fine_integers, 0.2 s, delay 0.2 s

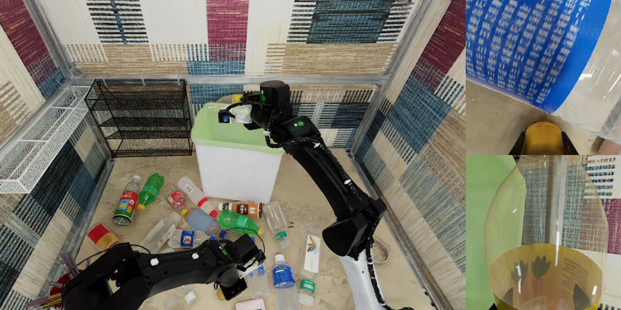R 569 -19 392, 91 31 -26, 27 3 96, 53. L 168 36 18, 8 -18 -98, -90 -43 0, 29. Camera -64 62 804, 70 -5 -71, -5 -100 1
56854,-1888,39240,12474,16502,13120,5305,16841,3632,1843,25572,-16095,2510,2922

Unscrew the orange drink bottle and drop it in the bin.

57231,-3289,39201,12852,15891,12501,1266,16661,3805,1668,25607,-16188,2459,0
